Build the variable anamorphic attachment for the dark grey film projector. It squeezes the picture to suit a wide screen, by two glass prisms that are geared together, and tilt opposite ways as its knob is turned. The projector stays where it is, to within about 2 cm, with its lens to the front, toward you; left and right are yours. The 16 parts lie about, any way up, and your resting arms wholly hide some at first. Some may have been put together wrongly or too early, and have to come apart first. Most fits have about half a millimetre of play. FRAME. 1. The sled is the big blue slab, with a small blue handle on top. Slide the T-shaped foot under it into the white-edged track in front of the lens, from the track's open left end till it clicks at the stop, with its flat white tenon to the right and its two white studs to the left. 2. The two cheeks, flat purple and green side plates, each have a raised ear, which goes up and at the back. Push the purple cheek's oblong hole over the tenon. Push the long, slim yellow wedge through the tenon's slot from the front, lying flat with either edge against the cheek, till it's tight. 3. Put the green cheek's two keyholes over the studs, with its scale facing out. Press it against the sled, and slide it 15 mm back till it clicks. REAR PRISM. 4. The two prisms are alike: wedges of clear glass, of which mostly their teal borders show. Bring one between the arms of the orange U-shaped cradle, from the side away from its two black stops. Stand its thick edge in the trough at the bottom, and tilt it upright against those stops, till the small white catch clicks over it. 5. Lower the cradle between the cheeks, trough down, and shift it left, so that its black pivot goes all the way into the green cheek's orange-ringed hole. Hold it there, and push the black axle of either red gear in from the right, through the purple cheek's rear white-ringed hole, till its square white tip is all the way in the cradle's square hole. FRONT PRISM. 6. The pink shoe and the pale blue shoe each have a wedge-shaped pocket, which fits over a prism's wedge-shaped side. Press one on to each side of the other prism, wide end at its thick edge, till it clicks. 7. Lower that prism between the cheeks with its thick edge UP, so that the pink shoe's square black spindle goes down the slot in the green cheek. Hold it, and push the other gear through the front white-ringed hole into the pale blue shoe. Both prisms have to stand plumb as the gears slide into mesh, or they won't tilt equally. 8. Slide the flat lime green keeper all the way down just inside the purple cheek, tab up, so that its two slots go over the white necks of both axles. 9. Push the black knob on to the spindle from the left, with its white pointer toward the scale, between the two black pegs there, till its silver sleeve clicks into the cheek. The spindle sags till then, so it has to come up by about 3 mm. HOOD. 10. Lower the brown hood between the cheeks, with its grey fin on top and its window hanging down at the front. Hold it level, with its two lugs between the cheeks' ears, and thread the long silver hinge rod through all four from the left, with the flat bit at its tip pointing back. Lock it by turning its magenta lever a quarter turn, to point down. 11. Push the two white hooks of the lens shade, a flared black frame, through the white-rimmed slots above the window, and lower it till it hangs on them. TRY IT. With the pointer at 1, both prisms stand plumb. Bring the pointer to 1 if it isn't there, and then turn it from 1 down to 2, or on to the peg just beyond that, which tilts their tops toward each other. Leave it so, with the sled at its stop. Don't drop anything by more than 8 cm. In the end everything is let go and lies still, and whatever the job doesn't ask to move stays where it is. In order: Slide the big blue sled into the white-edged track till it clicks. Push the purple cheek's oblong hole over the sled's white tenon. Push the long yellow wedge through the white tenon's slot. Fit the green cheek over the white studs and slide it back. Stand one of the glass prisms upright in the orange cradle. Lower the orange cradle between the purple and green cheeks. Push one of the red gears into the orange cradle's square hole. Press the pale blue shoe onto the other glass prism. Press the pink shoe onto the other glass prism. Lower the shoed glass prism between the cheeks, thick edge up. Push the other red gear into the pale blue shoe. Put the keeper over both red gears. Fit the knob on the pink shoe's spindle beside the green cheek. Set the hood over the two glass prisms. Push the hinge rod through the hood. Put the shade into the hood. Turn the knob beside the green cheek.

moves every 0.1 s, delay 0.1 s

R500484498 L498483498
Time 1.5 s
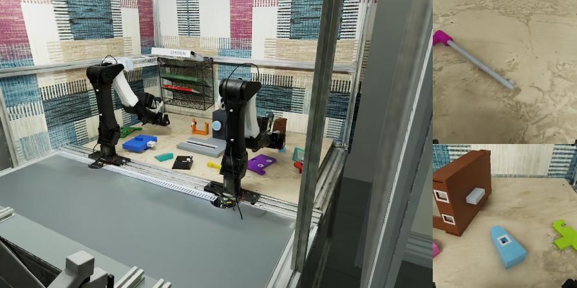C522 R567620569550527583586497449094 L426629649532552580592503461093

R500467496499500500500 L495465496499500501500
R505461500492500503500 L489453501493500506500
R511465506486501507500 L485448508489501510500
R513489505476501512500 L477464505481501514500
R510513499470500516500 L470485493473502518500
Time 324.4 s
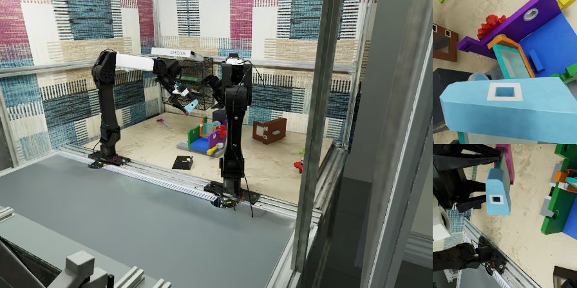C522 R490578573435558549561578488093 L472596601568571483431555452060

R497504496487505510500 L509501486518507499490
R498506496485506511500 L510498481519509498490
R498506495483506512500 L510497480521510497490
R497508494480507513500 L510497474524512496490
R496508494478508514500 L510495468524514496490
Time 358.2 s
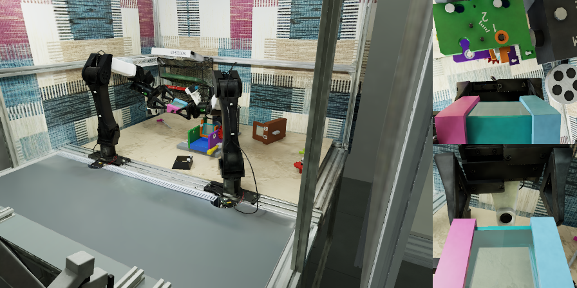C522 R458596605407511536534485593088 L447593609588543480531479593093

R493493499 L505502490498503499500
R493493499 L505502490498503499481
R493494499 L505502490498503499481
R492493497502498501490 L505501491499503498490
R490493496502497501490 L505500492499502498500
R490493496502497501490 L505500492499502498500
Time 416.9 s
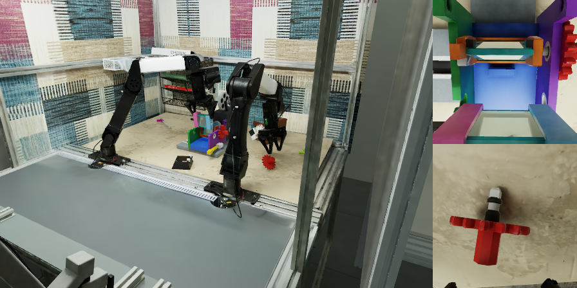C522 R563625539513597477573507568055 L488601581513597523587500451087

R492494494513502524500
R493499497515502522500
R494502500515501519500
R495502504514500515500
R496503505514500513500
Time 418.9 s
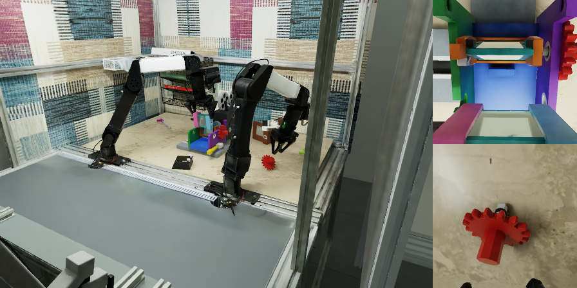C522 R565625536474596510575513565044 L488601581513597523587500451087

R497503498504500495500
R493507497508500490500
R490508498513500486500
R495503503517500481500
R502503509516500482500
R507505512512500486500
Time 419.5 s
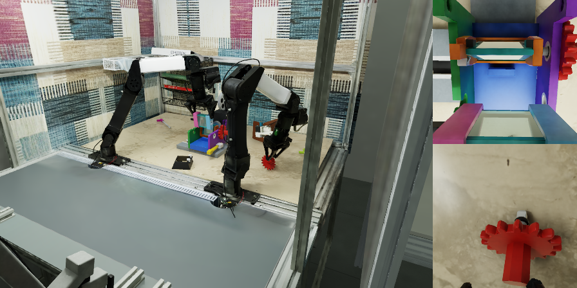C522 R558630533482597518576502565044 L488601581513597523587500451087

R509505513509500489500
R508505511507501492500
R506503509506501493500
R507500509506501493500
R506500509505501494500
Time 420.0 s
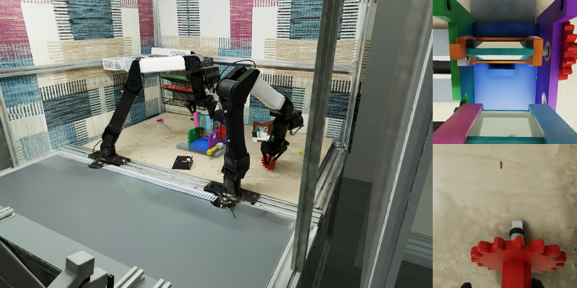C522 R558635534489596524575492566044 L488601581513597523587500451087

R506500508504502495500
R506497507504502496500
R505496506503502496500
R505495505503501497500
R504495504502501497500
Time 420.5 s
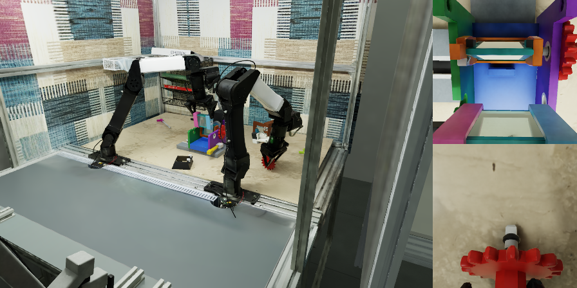C522 R559636536492596526574489566044 L488601581513597523587500451087

R504495504502501497500
R503495504502501497500
R503495503502501498464
R503496502501501498464
R502497501501501499482
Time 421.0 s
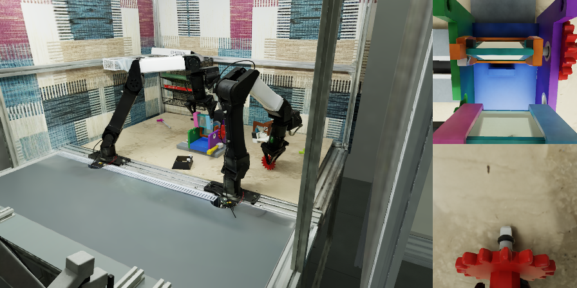C522 R559636536493596527574487565023 L488601581513597523587500451087

R502498500501501499489
R502498500500500499489
R501499500500500499489
hold
hold
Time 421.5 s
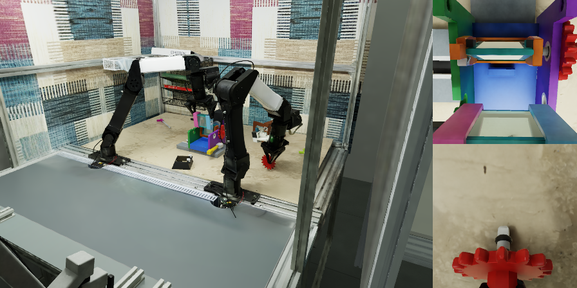C522 R559635537494596528575485565020 L488601581513597523587500451087

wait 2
R498483503501499501490
R495467506502498503490
R484465517505495508490
R473470526508492513490
R469485522507492515490
R464492521507492519490
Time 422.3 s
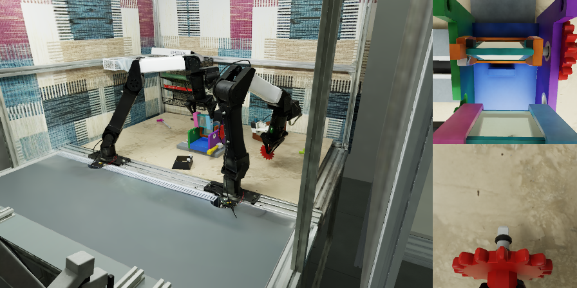C522 R557626542490594533571484568020 L488601581513597523587500451087

R463494525507492520490
R469495523506493518490
R467493525507493519490
R465492525508493520490
R470492522507494518490
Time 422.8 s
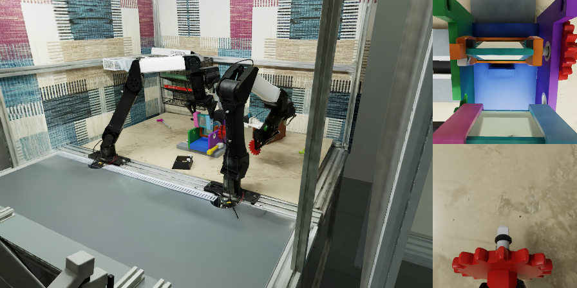C522 R545624550469587538566491574020 L488601581513597523587500451087

R467491522507493520490
R464489524508493521490
R469490520506494518490
R467489519506494520490
R469487518506494520490
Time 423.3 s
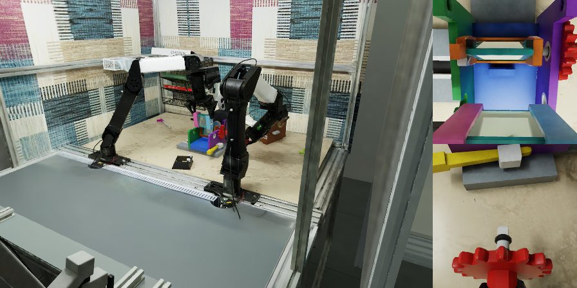C522 R533623557450577540560497580020 L488601581513597523587500451087

R471488517505494519490
R473488515504495518490
R476488513504496517490
R478488511503497516490
R481489510502497515490
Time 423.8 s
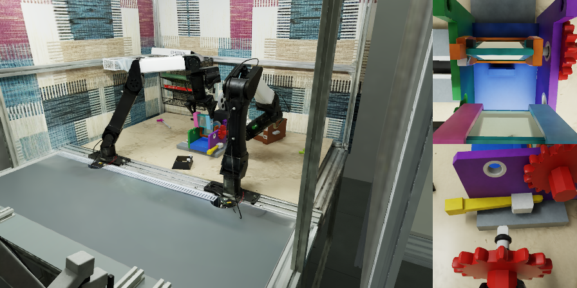C522 R523620561435565539553503585020 L488601581513597523587500451087

R485490509502498513490
R487492508501498512490
R490493506500499509490
R490494506500499509490
R490493506500499509490
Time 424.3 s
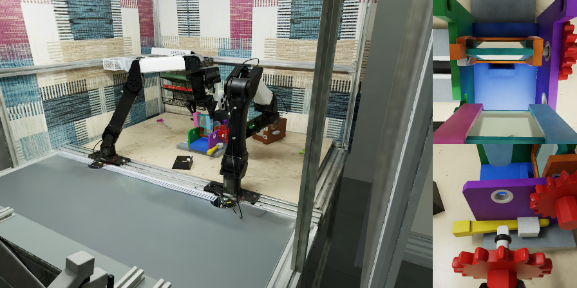C522 R519618563428558538550505586020 L488601581513597523587500451087

R489493506501498510490
R491494506500499509490
R494495505500499508490
R496496504500500506490
R497496504500500506490
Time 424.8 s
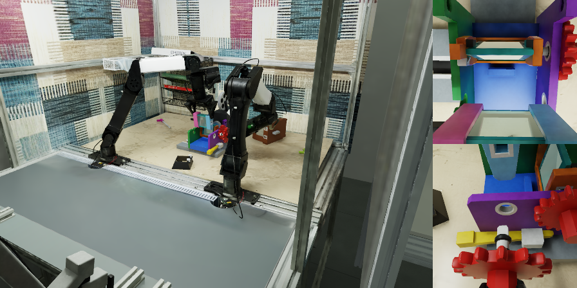C522 R516617564425554538549507587020 L488601581513597523587500451087

R497497503500500505490
R497497503500500505490
R497497503499500504490
R498498502499500503490
R499498500
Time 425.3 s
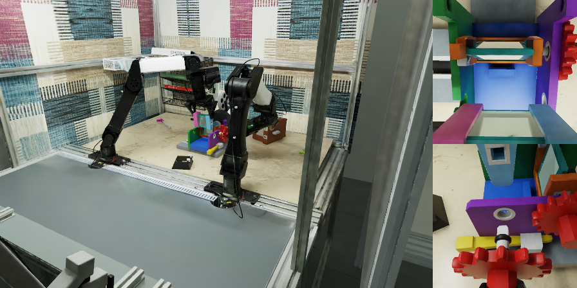C522 R516617565423552538549508587020 L488601581513597523587500451087

hold
hold
hold
hold
hold
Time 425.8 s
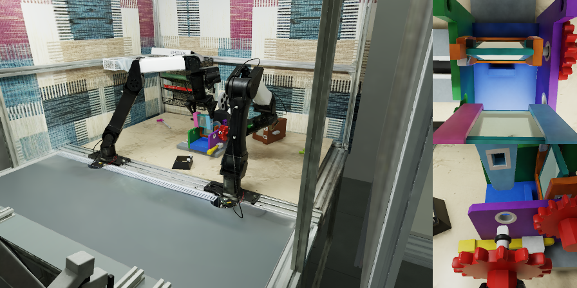C522 R515616565422551538549510587020 L488601581513597523587500451087

hold
R499503501 L499504501
R497506502 L499508502
R496508503 L499511502
R494511503 L500509502499500500490
R494513503 L502505502
R493515502500499500490 L502504502
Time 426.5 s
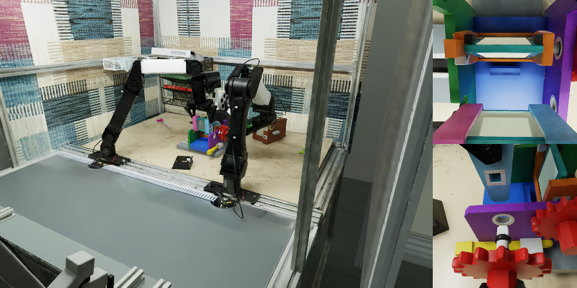C522 R514617566423551538549510587020 L487606580510597522587502451087

R495512502 L501507502
R497509500 L500506502
R498506499 L501501502500500497490
R498505499 L501500502500500496490
R498505498 L501499502500500496490
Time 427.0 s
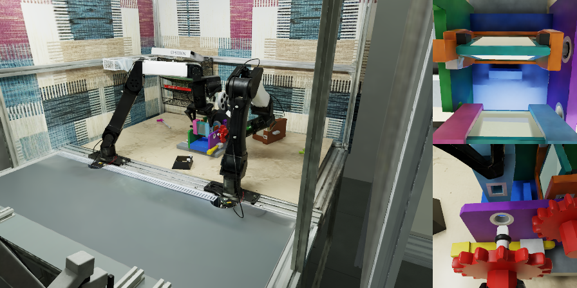C522 R514619567422551537548510587020 L487611581509597522587503451087

R498505498 L500498502500500496490
R498504498 L500494503500500496490
R498503499 L500491502500500496490
L499490502500500497490
L499490502500500497490
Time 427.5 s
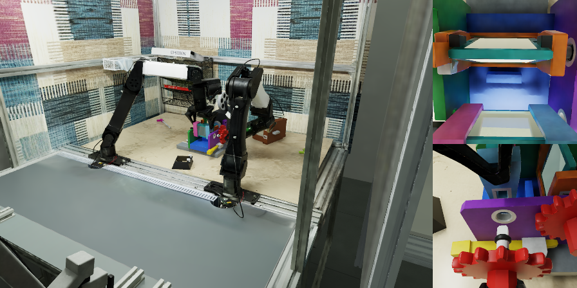C522 R513620566422551537548510587020 L487613581509597522587503451087

L499490502500500497490
L499491501500500497490
L499494501
hold
hold
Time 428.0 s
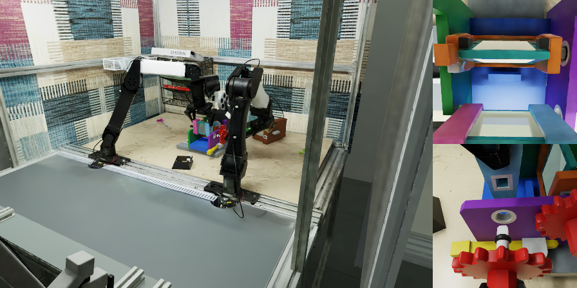C522 R513620566422551537548510587020 L487610581512597522587500451087

L501503499
L501502499
L501502500
L501502500
L501502500
L501502500
L501502500
hold
L501502499500501500490
L501502498
L501502497
L500502498
L500502498
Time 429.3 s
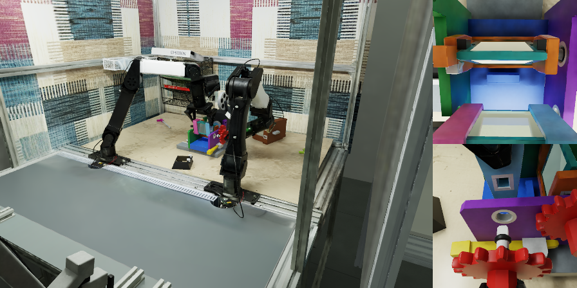C522 R513620566422551537548510587020 L487610581513597522587500451087

L500502498
L500502498
L499502499
L499502499
L499502499
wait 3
L500502499
L500503499
L500504499500501501490
L501503499
L501503499
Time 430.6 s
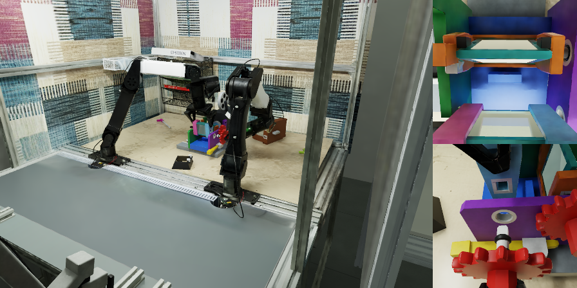C522 R513620566422551537548510587020 L487611581512597522587501451087

L501505499
L501506499
L501505499
L501504499
L501504499
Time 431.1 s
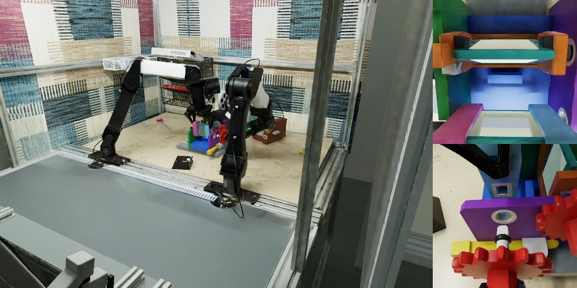C522 R513620566422551537548510587020 L487613581512597522587501450087

L501505499
L501504499
L501503499
hold
hold
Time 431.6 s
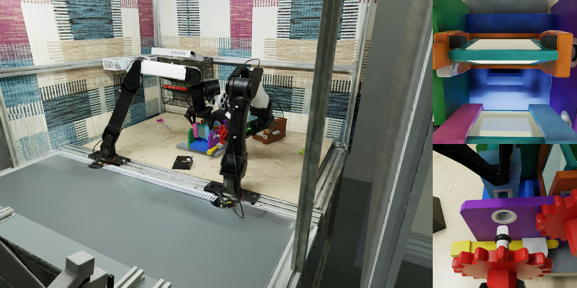C522 R513620566422551537548510587020 L487614581511597522587501450087

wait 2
L500501500
L500503501499500500490
L499504502
L499504502
L499505502
